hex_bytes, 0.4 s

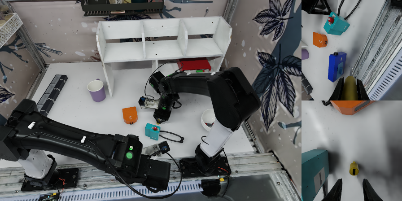R 41 661 457, -17 99 2, 27 3 96, 33. L -54 574 236, 2 85 53, 42 48 -77, 19. Camera 712, 0 76 65, 100 1 0

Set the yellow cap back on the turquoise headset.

8028038037F7811807A83800800800800800800FFF
